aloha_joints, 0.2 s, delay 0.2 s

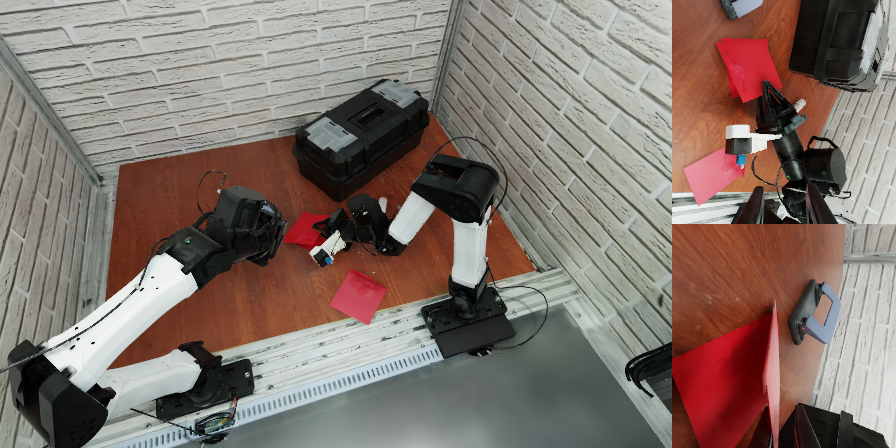R joints 38 105 28 50 -7 -94, 316 -32 54, 62 64 -45, 31 33 89, 12. L joints -50 57 52 -36 -4 -93, 206 75 235, 53 -54 -65, 46 -46 76, 26. Camera -274 96 877, 57 -17 -80, -29 -96 0
[-0.879, 0.991, 0.903, -0.624, -0.074, -1.631, 0.29, 0.669, 1.825, 0.486, 0.880, -0.115, -1.647, 0.14]

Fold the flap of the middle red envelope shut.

[-0.879, 0.991, 0.903, -0.624, -0.074, -1.631, 0.29, 0.661, 1.656, 0.492, 0.522, -0.095, -1.658, 0.16]
